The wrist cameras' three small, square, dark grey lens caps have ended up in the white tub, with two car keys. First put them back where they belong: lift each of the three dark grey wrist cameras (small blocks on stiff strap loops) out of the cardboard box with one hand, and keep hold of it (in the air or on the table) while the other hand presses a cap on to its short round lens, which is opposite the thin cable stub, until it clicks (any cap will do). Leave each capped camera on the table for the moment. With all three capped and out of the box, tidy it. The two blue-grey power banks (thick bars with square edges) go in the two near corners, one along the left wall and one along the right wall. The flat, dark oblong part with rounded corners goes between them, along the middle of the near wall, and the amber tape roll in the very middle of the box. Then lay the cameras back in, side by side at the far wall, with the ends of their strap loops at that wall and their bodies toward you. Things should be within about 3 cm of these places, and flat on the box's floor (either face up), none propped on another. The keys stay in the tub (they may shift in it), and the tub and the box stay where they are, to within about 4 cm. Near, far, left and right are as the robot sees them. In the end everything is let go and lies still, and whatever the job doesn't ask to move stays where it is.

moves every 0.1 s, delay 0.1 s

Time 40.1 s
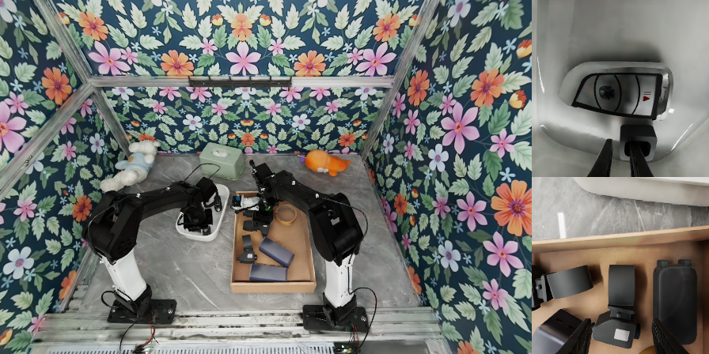C550 R491703366464593498504503600055 L439717361500600501598499521018

hold
hold
L500501500499500499483
L500501500499500499483
L500500500499500499495
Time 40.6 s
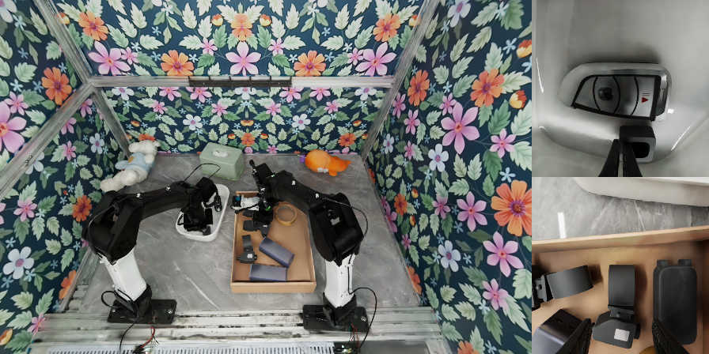C550 R491703366464593498504503600055 L439718361500600501598499521004

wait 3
L501492500
L501485500
L501468501
L500452502
L500458501
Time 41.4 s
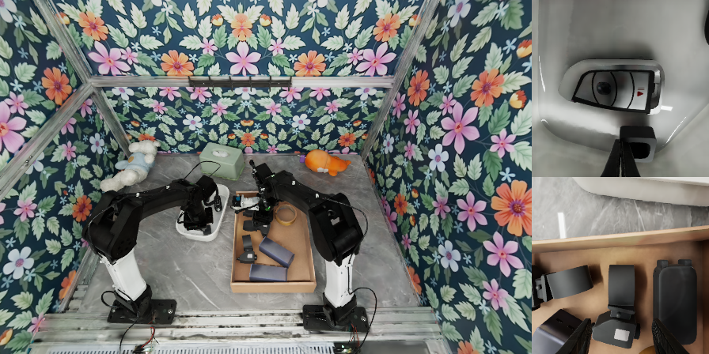C550 R491703366464593498504503600055 L440714362501600499598499521003

L498469498
L496483495
L497490496
L498490499
L499490501
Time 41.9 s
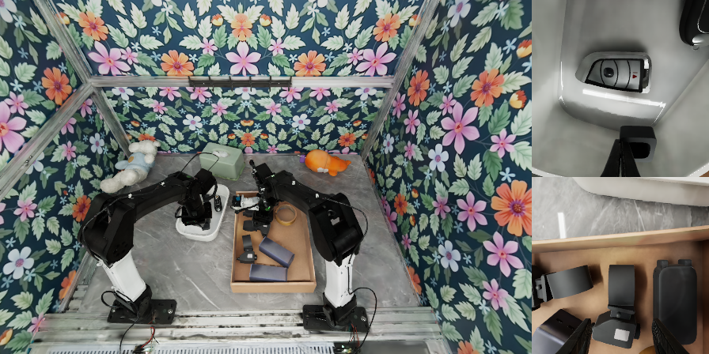C550 R491703366464593498504503600055 L440708361501600499598499521003

L500490502
L500492503503500499498
L500495503
L500498502
hold
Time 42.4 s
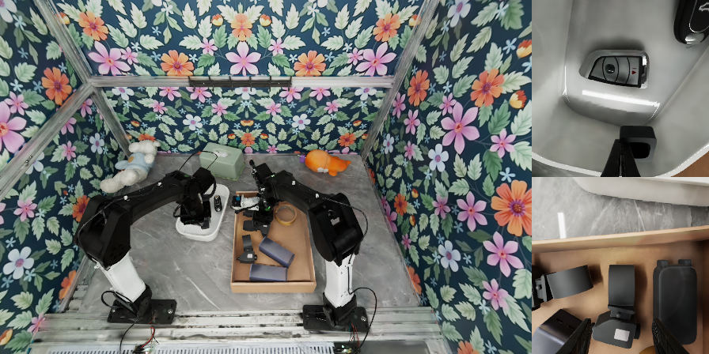C550 R491703366464593498504503600055 L440705361502600501598498521003

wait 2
R500489495504499506500 L505489498503504494498
R500478491507498513500 L510477495505508487498
R500467487510497519500 L514467491506511480498
R497458488513495524500 L516465487506513478498
R494457491514495526500 L518470485504514477498
